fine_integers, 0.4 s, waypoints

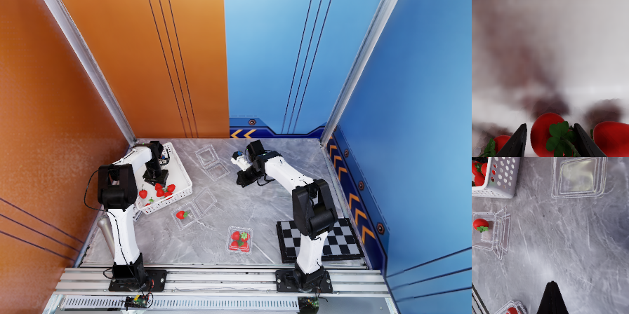R 365 -69 130, 12 54 -83, 62 -69 -36, 0. L 415 331 32, -6 9 -99, -12 -99 -8, 48. Camera -132 -66 892, 65 1 -76, 1 -100 -1
36473,-6878,12950,-24768,-8249,-4079,0,41480,33073,3193,-30487,1823,1066,4804

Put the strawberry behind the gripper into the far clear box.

36471,-6880,12952,-24767,-8251,-4080,56,41368,33071,2962,-30488,1824,1093,3683
